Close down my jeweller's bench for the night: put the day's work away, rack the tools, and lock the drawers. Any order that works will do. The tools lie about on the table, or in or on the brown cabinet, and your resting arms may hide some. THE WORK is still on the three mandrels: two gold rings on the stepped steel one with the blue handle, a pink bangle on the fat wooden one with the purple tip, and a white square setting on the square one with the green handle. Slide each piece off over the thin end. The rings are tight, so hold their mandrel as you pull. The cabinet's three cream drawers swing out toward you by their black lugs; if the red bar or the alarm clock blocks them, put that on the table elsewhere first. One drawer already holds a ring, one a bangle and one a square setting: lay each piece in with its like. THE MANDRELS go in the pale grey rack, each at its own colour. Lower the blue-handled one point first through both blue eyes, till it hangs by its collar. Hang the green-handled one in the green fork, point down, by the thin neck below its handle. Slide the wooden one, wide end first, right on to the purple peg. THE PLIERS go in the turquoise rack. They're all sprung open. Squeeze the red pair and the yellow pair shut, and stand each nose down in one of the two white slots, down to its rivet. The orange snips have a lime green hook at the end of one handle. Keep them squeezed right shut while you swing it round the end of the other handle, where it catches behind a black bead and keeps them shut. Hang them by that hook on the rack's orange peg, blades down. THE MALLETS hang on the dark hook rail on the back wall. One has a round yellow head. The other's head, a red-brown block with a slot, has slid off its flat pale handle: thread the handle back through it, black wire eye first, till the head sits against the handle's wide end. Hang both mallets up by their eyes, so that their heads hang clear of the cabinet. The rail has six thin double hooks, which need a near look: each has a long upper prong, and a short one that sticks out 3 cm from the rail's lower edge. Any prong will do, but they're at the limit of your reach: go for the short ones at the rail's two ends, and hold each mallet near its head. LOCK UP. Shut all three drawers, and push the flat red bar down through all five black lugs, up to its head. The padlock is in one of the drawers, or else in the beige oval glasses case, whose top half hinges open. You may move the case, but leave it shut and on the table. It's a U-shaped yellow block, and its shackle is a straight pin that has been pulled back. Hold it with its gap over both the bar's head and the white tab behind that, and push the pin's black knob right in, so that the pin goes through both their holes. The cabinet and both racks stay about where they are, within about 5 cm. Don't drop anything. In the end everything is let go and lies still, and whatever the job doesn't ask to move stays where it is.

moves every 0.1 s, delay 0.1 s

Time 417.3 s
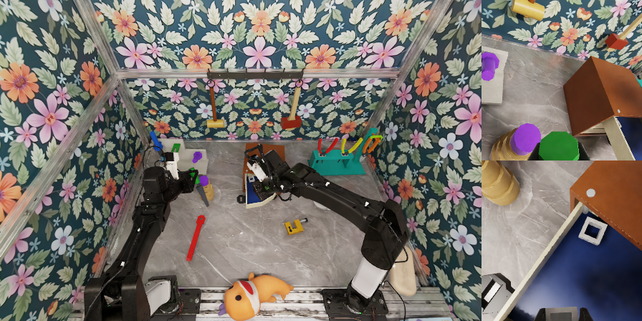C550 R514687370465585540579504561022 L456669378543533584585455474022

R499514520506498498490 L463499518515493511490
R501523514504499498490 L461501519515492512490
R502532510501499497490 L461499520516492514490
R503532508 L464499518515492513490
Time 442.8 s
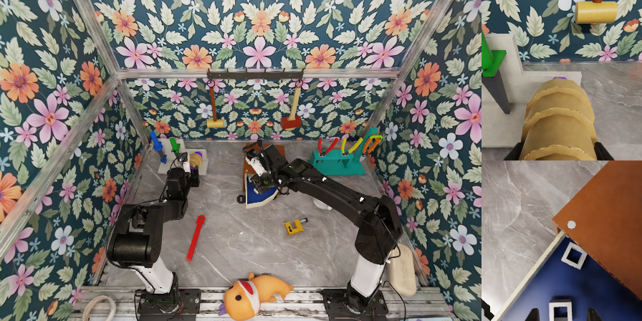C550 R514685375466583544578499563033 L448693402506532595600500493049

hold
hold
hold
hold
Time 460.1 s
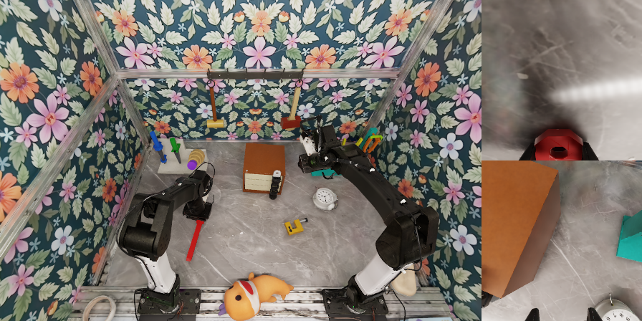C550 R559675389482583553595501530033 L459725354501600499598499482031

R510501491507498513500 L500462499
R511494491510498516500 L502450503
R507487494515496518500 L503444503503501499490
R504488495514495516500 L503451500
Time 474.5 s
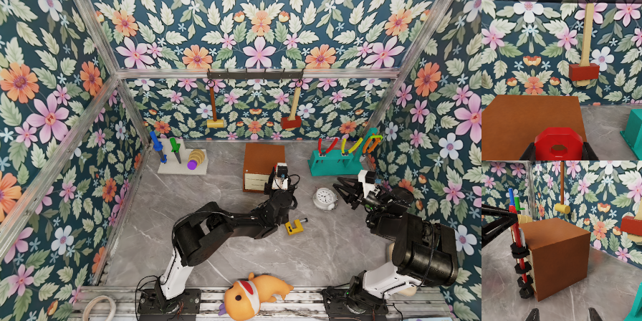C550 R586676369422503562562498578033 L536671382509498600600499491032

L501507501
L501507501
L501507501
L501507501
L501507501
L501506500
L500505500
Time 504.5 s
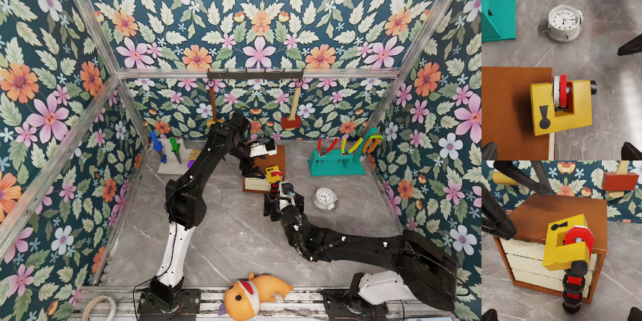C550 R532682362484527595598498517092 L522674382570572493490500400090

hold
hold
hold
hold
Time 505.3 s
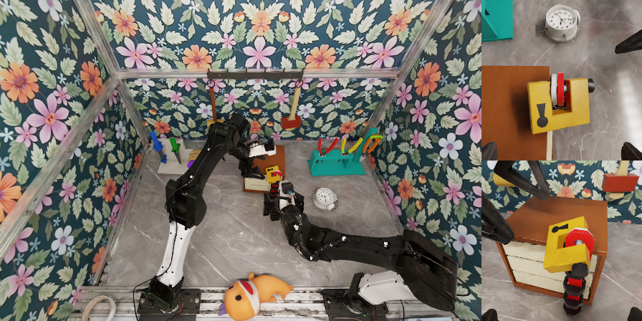C550 R532682362484527595598498517092 L521674382570571492489500401090

hold
hold
hold
hold
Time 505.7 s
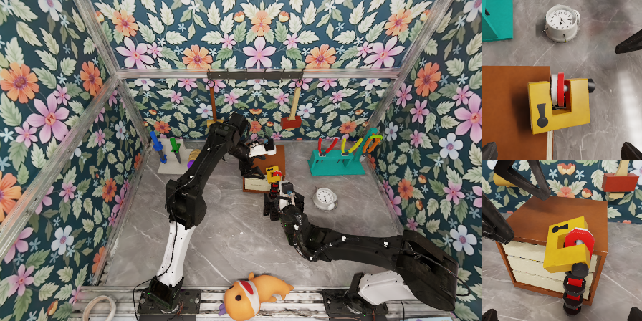C550 R532682362484527595598498517092 L521674382570571492489500401090

hold
hold
hold
hold
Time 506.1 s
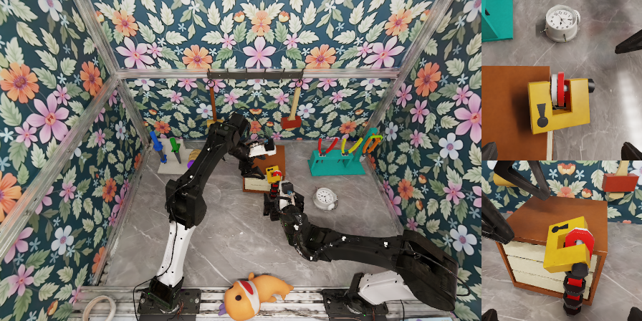C550 R532682362484527595598498517092 L521674382570571492489500401090

done
